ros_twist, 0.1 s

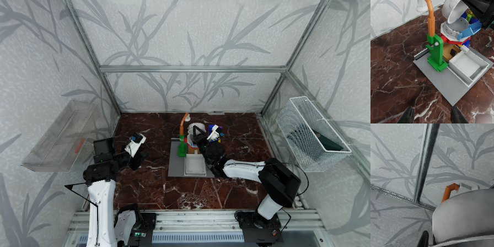R 379 3 267, 92 38 13, 23 -24 -94, 7. L 237 242 278, 63 -56 -54, -67 -74 -1, 37. Camera -111 61 894, 64 -1 -77, -1 -100 0

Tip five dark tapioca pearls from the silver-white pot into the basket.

right_twist: {linear: {x: 0.062, y: -0.017, z: 0.060}, angular: {x: -0.61, y: 0.20, z: -0.11}}
right_gripper: {position: 0.000}
left_twist: {linear: {x: 0.000, y: 0.000, z: 0.000}, angular: {x: 0.00, y: 0.00, z: 0.00}}
left_gripper: {position: 0.037}
